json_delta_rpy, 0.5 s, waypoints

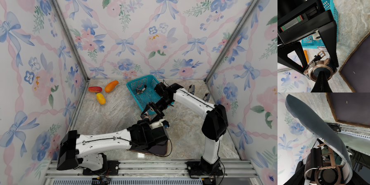R 226 42 213, -49 72 -49, -53 -69 -49, 67. L 195 47 224, 82 -11 -57, -57 -32 -76, 0. Camera -125 106 871, 63 -2 -77, 0 -100 2

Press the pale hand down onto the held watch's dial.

{"right": {"position": {"x": -1.1, "y": -0.3, "z": 0.3}, "rotation": {"roll": 0.0, "pitch": 0.1, "yaw": -0.1}, "grip": 0.66}, "left": {"position": {"x": 5.3, "y": -2.5, "z": -3.0}, "rotation": {"roll": -0.3, "pitch": 0.0, "yaw": 0.2}}}
